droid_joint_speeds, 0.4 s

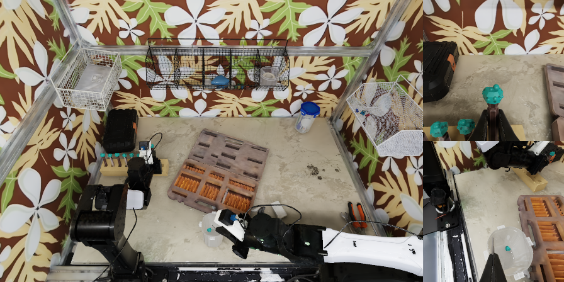R joints 76 63 41 -8 8 3, 103 38 194, 31 80 -50, 93 -36 0, 2. L joints 1 97 30 53 0 1, 437 305 113, 96 -1 -27, -1 -100 0, 10. Camera -116 60 885, 63 0 -78, 0 -100 0

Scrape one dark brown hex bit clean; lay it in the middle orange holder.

[0.01, 0.00, 0.01, 0.00, 0.01, 0.00, 1.00, 0.00, -0.90, 0.38, -1.92, 0.60, -0.09, 1.00]
